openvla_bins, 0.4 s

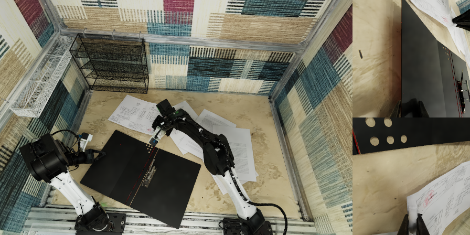R -106 66 1068, -51 31 80, -76 -60 -25, 8. L -368 182 1008, 75 -6 66, 64 -17 -75, 18. Camera 967, 3 -57 -82

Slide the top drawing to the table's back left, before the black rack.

114 128 134 129 122 127 0 128 128 128 128 128 128 37
